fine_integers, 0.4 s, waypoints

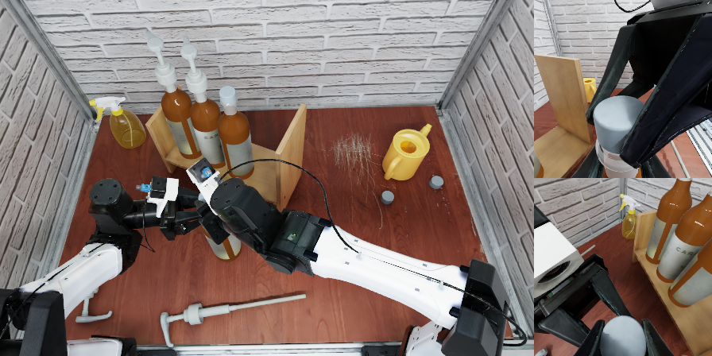R 273 107 286, 62 62 -48, 71 -71 -1, 31. L 273 110 249, 7 -100 0, -100 -7 0, 29. Camera -49 -22 892, 52 2 -86, -2 -100 -3
27343,10669,28600,-22269,-9186,-13140,3104,27306,10979,24910,12576,-11787,12606,2933

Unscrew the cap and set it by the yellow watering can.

27373,10784,28855,-18835,-12858,-11441,0,27551,11277,25008,12593,-11769,12693,0
